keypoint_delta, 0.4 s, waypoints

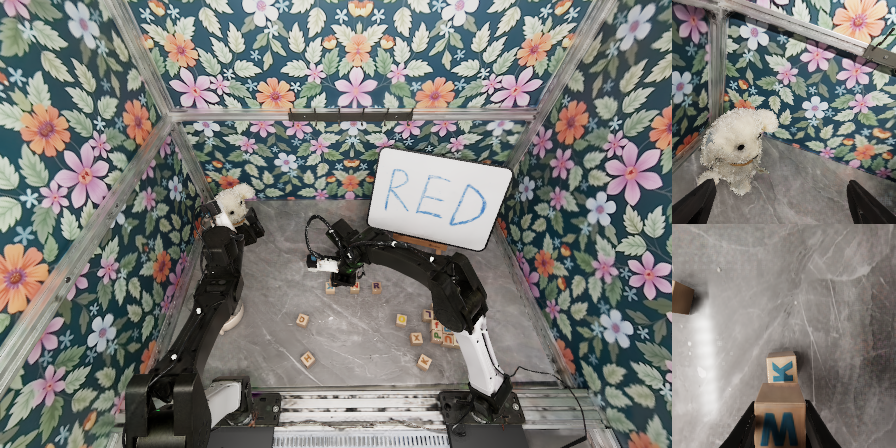R -4 825 459, -36 93 6, 7 -3 100, 29. L -271 607 526, -15 13 98, 94 -28 18, 93. Camera 907, 0 77 64, 100 0 0

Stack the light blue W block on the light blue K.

R500503511500498497493502472 L500500500
